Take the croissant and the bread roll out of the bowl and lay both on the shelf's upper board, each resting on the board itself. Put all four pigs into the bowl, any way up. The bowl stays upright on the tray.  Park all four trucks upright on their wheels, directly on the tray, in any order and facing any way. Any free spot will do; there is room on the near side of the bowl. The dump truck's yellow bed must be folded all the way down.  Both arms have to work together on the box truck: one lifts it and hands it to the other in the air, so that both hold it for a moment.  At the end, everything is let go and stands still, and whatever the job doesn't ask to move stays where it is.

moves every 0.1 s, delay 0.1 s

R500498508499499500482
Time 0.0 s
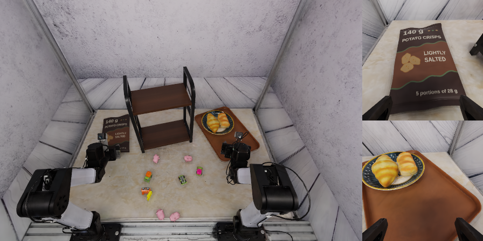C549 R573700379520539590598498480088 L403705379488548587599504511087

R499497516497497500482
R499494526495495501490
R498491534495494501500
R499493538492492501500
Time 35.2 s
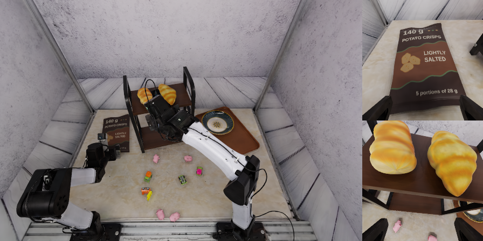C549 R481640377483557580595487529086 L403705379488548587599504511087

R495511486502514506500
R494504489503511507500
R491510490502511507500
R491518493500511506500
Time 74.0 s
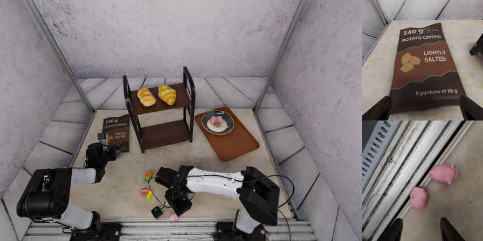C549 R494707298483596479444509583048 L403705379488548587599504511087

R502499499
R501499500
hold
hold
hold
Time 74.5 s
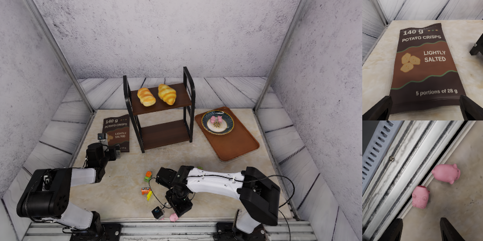C549 R494707297484596478444509583048 L403705379488548587599504511087

hold
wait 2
R498507497500502500510
R495514493500503500510
R494513494500503500506
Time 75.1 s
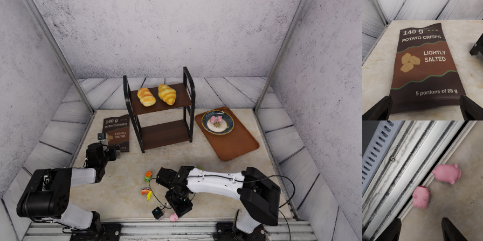C549 R495708297484596478444510582055 L403705379488548587599504511087

R491513498500504501500
R490514501501504501500
R492514501500504500500
R493516500500503500500
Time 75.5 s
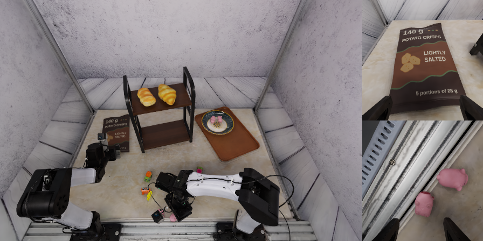C549 R494711294484596478445510583057 L403705379488548587599504511087

R493515501
R493515500
R494512500
R493511501
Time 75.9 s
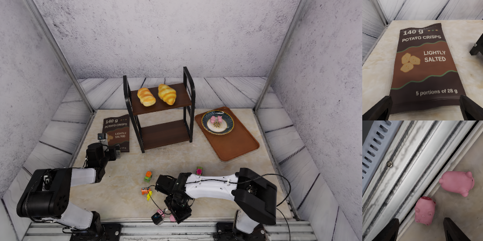C549 R493714294484596478445510583057 L403705379488548587599504511087

R494512501
R494514501
R495514500
R495511501
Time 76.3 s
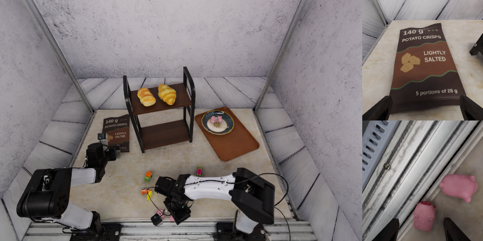C549 R493716293483596478445509583057 L403705379488548587599504511087

R496508502
R496506502
R497506502
R497506502
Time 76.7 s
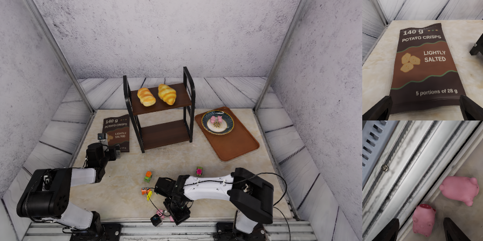C549 R492717293483596478445509583057 L403705379488548587599504511087

R498506502
R498505502
R499503501
R499502501
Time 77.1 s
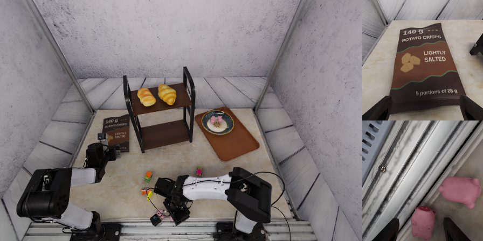C549 R492718293483596478446510584057 L403705379488548587599504511087

hold
hold
hold
hold
R501501500500500499460
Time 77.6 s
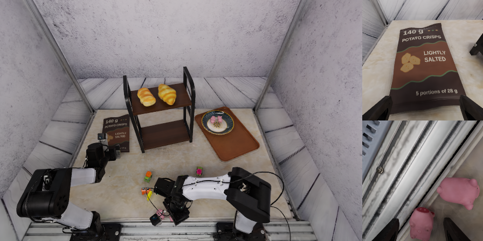C549 R491718293483596478447510584057 L403705379488548587599504511087

R500501500500500499460
R500501500500500500477
R500501500
hold
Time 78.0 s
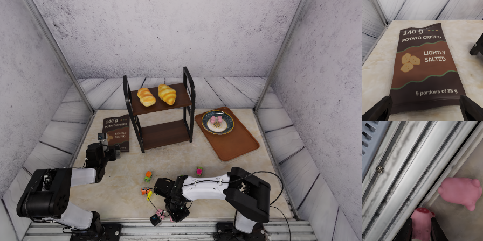C549 R491719293483596478447510584021 L403705379488548587599504511087

hold
R499499501500500500506
R499499501
R500489501
R500478501501501500500
R506465510501507501500
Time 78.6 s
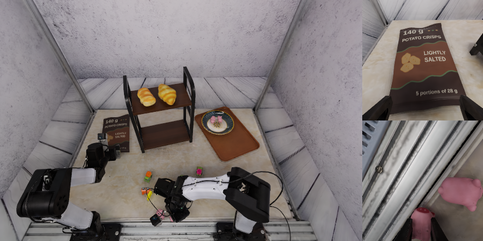C549 R492719293484596478447510584021 L403705379488548587599504511087

R510453519502513502500
R516454528503516503500
R521462534503518502500
R525470535502518500500
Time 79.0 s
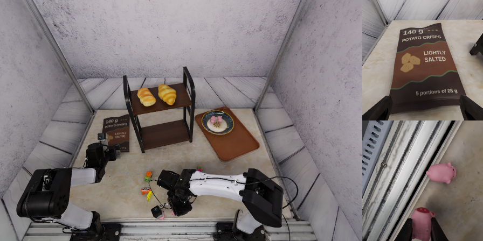C549 R494708299479596483456507590021 L403705379488548587599504511087

R518479523501512500500
R517480524501512501500
R517479528502513502500
R520477535503516503500
